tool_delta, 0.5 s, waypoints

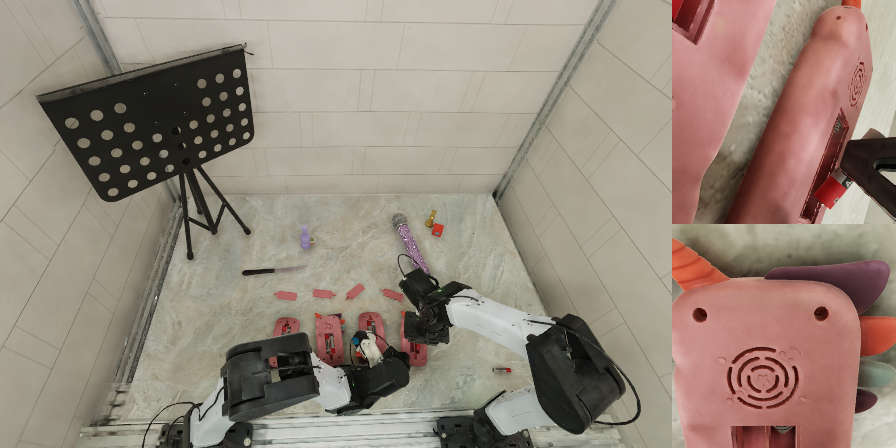R 240 860 328, 1 100 7, 99 -1 -12, 9. L 197 870 281, 63 52 57, 39 -85 35, 0. Camera 902, 2 78 63, 100 -3 0

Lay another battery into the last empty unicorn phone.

R493500504500496500491 L501495500503500501500
